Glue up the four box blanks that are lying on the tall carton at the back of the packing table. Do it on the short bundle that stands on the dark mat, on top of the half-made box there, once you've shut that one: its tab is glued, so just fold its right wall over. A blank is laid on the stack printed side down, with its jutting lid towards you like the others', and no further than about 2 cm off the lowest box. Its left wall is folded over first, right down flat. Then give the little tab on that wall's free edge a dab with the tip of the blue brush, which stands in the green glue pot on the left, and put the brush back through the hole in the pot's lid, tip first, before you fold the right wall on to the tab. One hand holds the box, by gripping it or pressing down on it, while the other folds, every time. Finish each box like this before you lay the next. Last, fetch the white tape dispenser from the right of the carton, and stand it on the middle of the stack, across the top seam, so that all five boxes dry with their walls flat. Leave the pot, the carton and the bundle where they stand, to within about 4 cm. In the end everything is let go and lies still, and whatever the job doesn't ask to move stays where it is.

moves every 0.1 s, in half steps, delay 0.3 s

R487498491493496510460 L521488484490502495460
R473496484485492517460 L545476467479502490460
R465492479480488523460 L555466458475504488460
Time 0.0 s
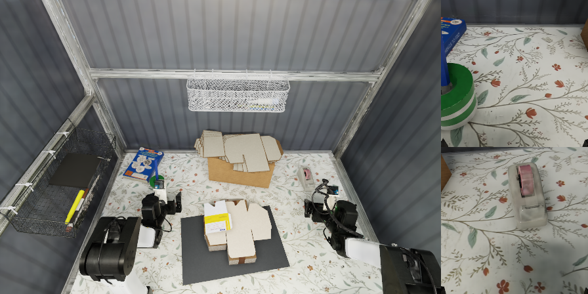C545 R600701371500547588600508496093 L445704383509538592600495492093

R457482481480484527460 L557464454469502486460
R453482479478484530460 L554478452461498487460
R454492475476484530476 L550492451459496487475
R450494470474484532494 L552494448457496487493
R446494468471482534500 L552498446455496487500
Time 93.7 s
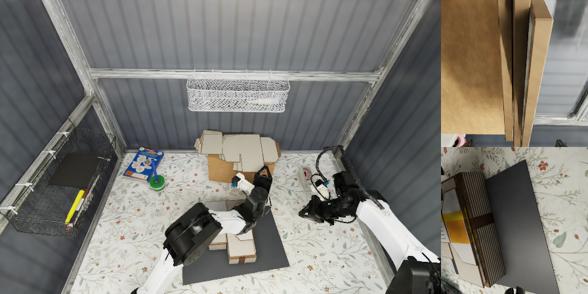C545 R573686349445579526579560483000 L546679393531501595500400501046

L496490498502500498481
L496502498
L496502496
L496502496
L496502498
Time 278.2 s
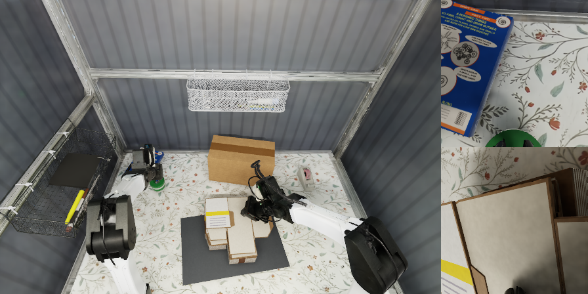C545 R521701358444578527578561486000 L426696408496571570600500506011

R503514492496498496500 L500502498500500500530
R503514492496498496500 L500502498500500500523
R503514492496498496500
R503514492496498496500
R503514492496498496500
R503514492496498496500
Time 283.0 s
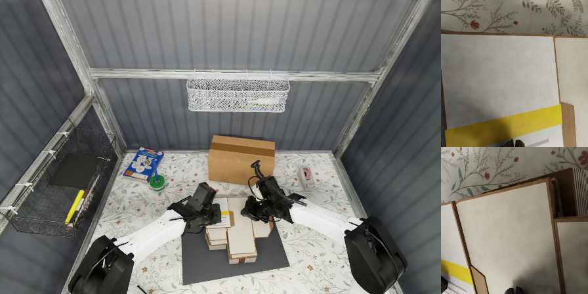C545 R521701358444578527578561486000 L496699354537583542592461498000

R503514492496498496500 L491524481
R503514492496498496500 L491524479496502504500
R503514492496498496500 L491524479494502506500
R503514492496498496500 L489524479491500507500
R503514492496498496500 L488524477491500507500
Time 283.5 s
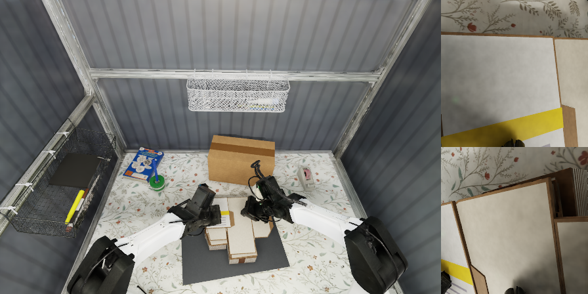C545 R521701358444578527578561486000 L497700355539580545591458497000

R503514492496498496500 L488524477491500507500
R503514492496498496500 L490524477491500507500
R503514492496498496500 L490522477489502507500
R503514492496498496500 L490522477489502509500
R503514492496498496500 L491520479491502507500
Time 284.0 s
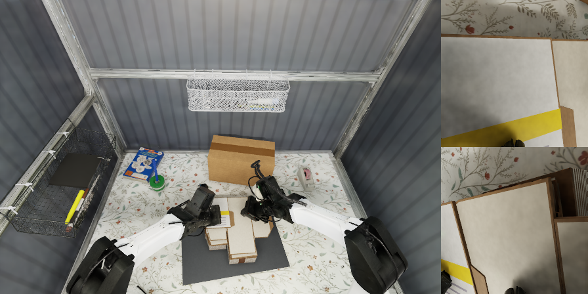C545 R521701358444578527578561486000 L497700355540580546590457496000

R491486511510498505500 L491520481491500507500
R480458531523498512500 L489520481491500507500
R499422518523496518500 L489520483489500507500
R518388503518494523500 L489520483490500505500
R544390497516492525500 L489520483490500505500
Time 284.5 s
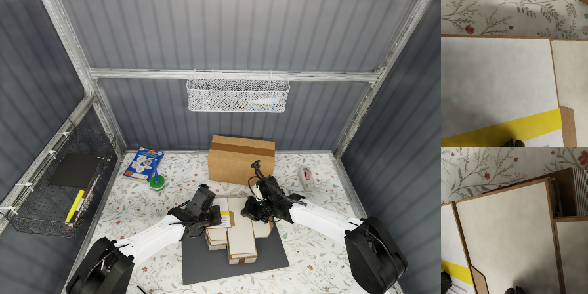C545 R521701358444578528578561486000 L497700354539580546591458496000

R550402496516488529500 L489520483490500505500
R553434488514484527500 L489520485491500507500
R529456488510482523500 L489520485491500507500
R527454488512480523500 L489520485491500507500
R531446492516480525500 L489520483490500505500
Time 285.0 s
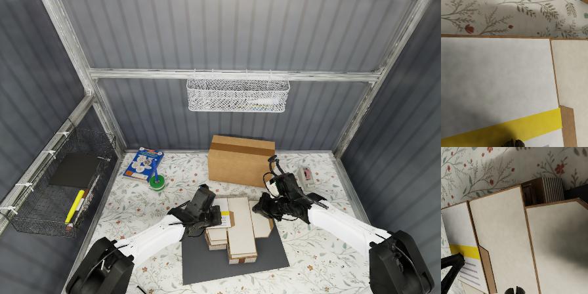C545 R536693356440574530574566484000 L497700354539580546591458496000

R549444492518480527500 L487520485490500505500
R532444496520482526500 L489520485490500505500
R527456494520480526500 L487520485489500507500
R531468492520478528500 L487520485491500507500
R541476491518478527500 L487520485491500507500
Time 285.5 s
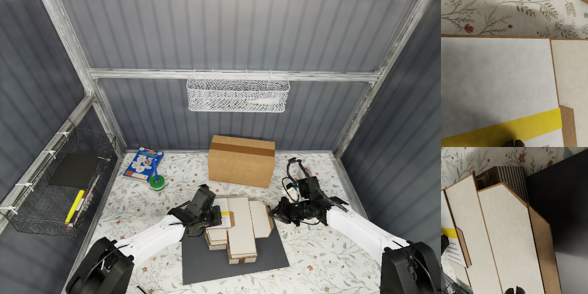C545 R550694352436572526570569482000 L497700354539580546591458496000

R524498502520480528500 L487520485489500507500
R498520506520476528500 L489520485490500505500
R481534511518478525500 L489520485490500505500
R474534520520480526500 L487520485489500507500
R476520532526486526500 L487520485491500507500
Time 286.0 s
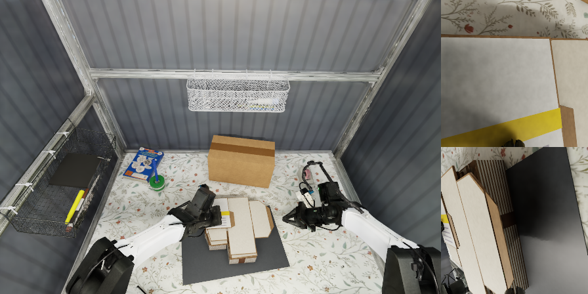C545 R560699347428566521564575483000 L497700354539580546591458496000

R475512538528488524500 L487520485491500507500
R477500538526490522500 L487520485489500507500
R469484540527490518500 L489520485490500505500
R463474539527492516500 L489520485490500505500
R457470535525492516500 L487520485490500505500
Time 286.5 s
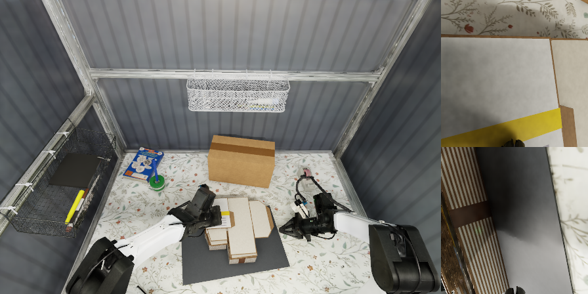C545 R558712345423562514560579483000 L497700354539580546591458496000

R462472529521494516500 L487520485491500507500
R464470527519494515500 L487520485491500507500
R464470527517496513500 L487520485491500507500
R460470527517494513500 L487520485490500505500
R458470527517494513500 L489520485490500505500
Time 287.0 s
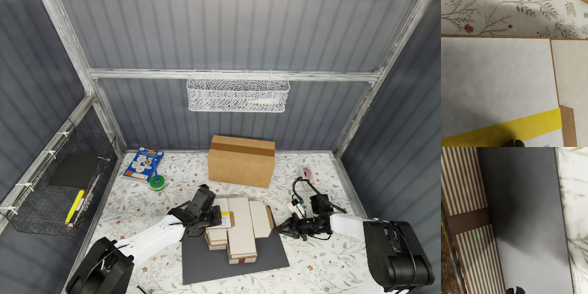C545 R556713346422560516559580487000 L497700354539580546591458496000

R464470527517496511500 L489520485490500505500
R470470528517496511500 L487520485491500507500
R476470528517496511500 L487520485491500507500
R480470529517496511500 L487520485491500507500
R480470529517496509500 L487520485490500505500
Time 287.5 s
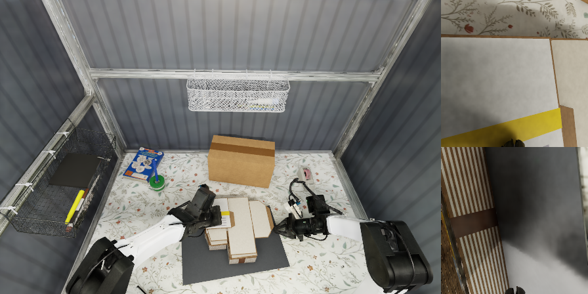C545 R552713346421559516558581488000 L497700354539580546591458496000

R480470527517494509500 L489520485490500505500
R482472525515494509500 L489520485490500505500
R486474521513496509500 L487520485491500507500
R491478519510498507500 L487520485491500507500
R493486512506498504500 L487520485491500507500
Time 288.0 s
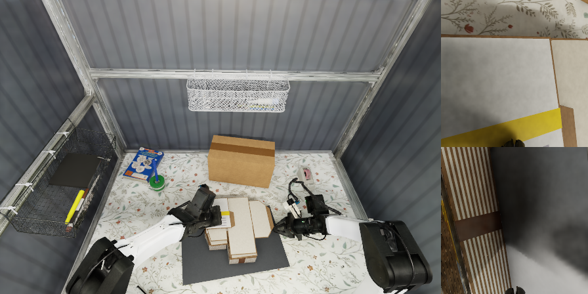C545 R551712347420557517557582490000 L497700354539580546591458496000

R496494506 L487520485490500505500
L489520485490500505500
L487520485490500505500
R502504498 L487520485491500507500
R502504498 L487520485491500507500
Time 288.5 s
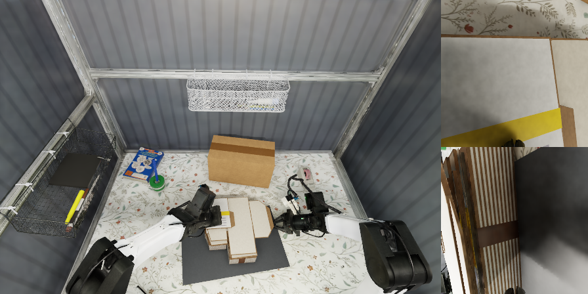C545 R549709350418554519554584495000 L497700354539580546591458496000

L487520485491500507500
L487520485490500505500
L489520485490500505500
L489520485490500505500
R486496497 L487520485491500507500
R470492496 L487520485491500507500
R468470498 L487520485491500507500
R478448502 L487520485490500505500
R489426511504506496500 L489520485490500505500
R489412513507506492500 L489520485490500505500
R475414510501508480500 L487520485491500507500
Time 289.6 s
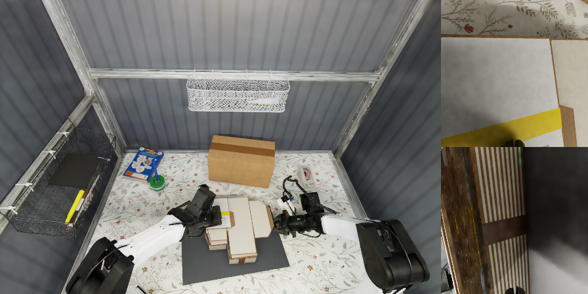C545 R544708348417554515553584494000 L497700354539580546591458496000

R464422503492514467500 L487520485491500507500
R448440500489518459500 L487520485491500507500
R446456502487522453500 L487520485490500505500
R472480502489522461500 L489520485490500505500
R473504512489524461500 L489520485490500505500
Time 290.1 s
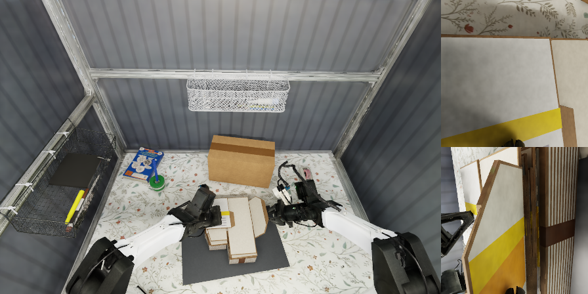C545 R535690350422560516561579497000 L497700354539580546591458496000

R467530518487526461500 L487520485491500507500
R458534521489524461500 L487520485491500507500
R455540519493522463500 L487520485491500507500
R466540524496522468500 L487520485490500505500
R476542524498522470500 L489520485490500505500
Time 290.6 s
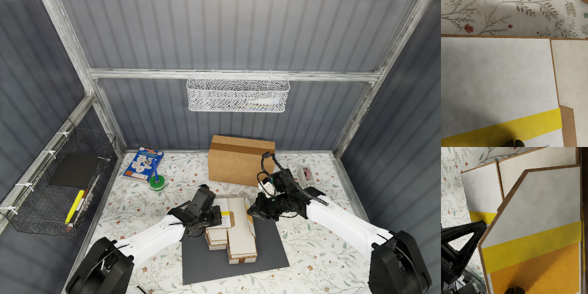C545 R522688351437576515576565489000 L497700354539580546591458496000

R497544516500518478500 L489520485490500505500
R513540509501516484500 L487520485491500507500
R522534506503512490500 L487520485491500507500
R520528503505510492500 L487520485491500507500
R518526503504508494500 L487520485490500505500
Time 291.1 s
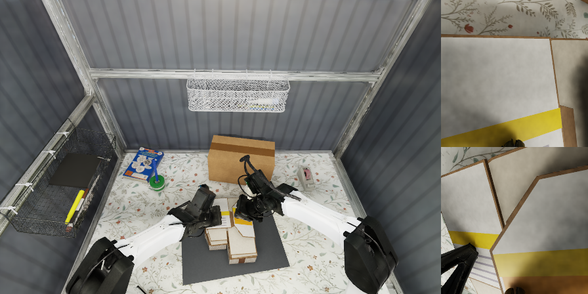C545 R515695352449584515583553482000 L497700354539580546591458496000

R516520505506508496500 L489520485490500505500
R514518505506508496500 L489520485490500505500
R516518505506508496500 L487520485491500507500
R516514505506508496500 L487520485491500507500
R518516503506506496500 L487520485491500507500
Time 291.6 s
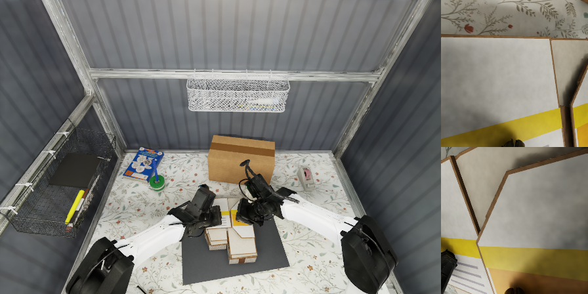C545 R516700350451586515583551480000 L497700354539580546591458496000

R520516501504506494500 L487520485490500505500
R520516499502506494500 L489520485490500505500
R520516499503506492500 L489520485490500505500
R520516499503506492500 L487520485491500507500
R522516498501506492500 L487520485491500507500
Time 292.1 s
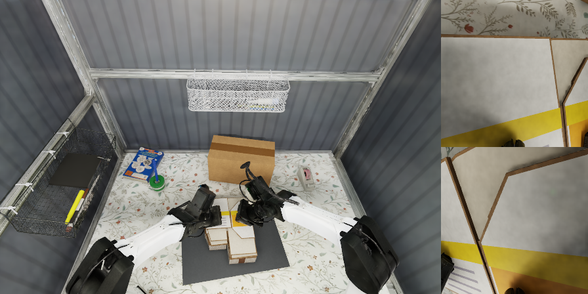C545 R516701351449584517582554482000 L497700354539580546591458496000

R522516498501506492500 L487520485491500507500
R522516498501506492500 L487520485490500505500
R520514497499506490500 L489520485490500505500
R518514497499506490500 L489520485490500505500
R516514497497506490500 L487520485491500507500
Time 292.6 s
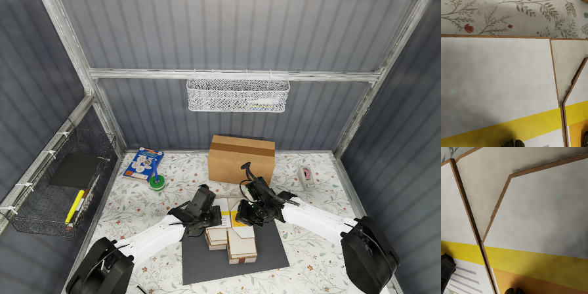C545 R516701351448583519582555483000 L497700354539580546591458496000

R516514497497504492500 L487520485491500507500
R516514497497504492500 L487520485491500507500
R514514495497502492500 L487520485490500505500
R510466499499502486500 L491472489490500505500
R506420500503500480500 L494424494490500505500
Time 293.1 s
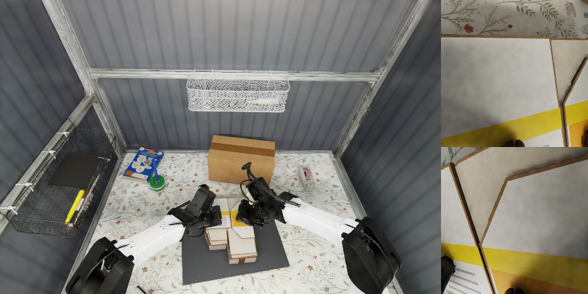C545 R516701352449583520582555482000 L497700354539580546591458496000

R525390512506500476500 L475394492492500505500
R526366524513494483500 L462366499
R550402526511492487500 L438388494508500495500
R569438521509492491500 L420422492510500495500
R582464524509492493500 L417452488510502497500
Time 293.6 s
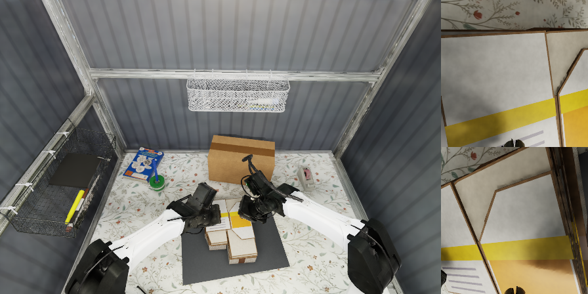C545 R521690353462590522588543480000 L494692350535586538593462499000

R555464522510492499500 L444470494508506497500
R547464521514488501540 L446472494510508497540
R548466526516488503540 L442468496512508495540
R560468530516488503540 L426464493514506495540
R546464531516490505540 L448460498517508493522
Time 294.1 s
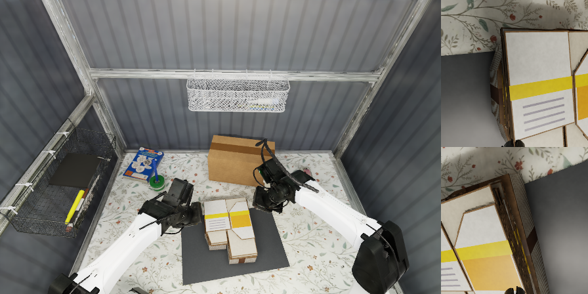C545 R536687357473594522593532479015 L479686346534587537593463503015

R542466533518488503540 L450464498516510495513
R546470533518486503527 L444468496516510495500
R558472534518488501511 L426470493516508495500
R546470533518490503500 L448468496516510497500
R544468535518488503500 L478468504516512497500
